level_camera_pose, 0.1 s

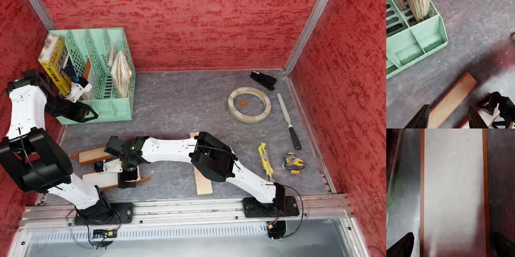R -272 822 296, -46 88 -9, -20 0 98, 90. L -375 646 468, 40 85 35, 87 -22 -45, 44. Camera 848, 1 85 53, 100 -1 0
R432706324454588491480500598090 L406661367540585535587478455044

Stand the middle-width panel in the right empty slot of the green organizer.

R432707324454588491481500598090
